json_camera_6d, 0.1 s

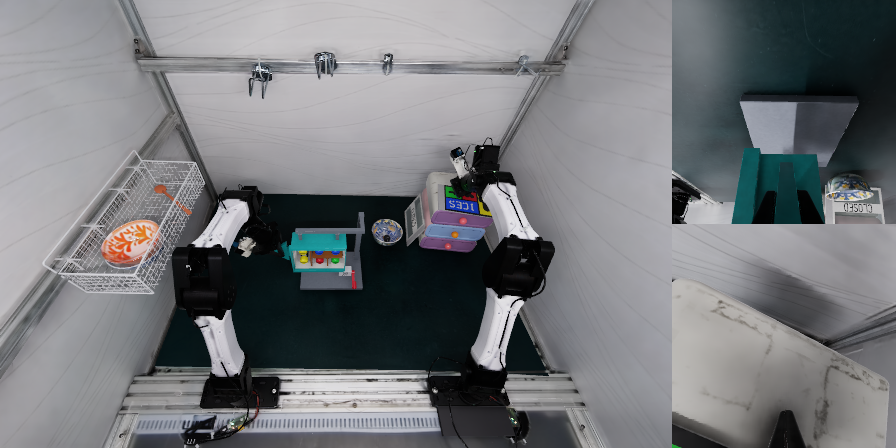R 436 -144 945, 12 -14 98, 90 -40 -17, 0. L -177 90 863, 41 59 69, -1 -76 66, 10. Camera 865, 1 -64 -76
{"right": {"position": [0.436, -0.144, 0.945], "rotation": [-0.415, -0.907, -0.075, 0.901, -0.399, -0.168], "gripper": 0.000}, "left": {"position": [-0.177, 0.090, 0.863], "rotation": [-0.912, 0.277, 0.304, -0.011, -0.755, 0.656], "gripper": 0.010}}

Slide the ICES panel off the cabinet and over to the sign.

{"right": {"position": [0.412, -0.137, 0.949], "rotation": [-0.393, -0.917, -0.074, 0.916, -0.382, -0.126], "gripper": 0.000}, "left": {"position": [-0.177, 0.090, 0.863], "rotation": [-0.911, 0.278, 0.303, -0.011, -0.754, 0.656], "gripper": 0.000}}
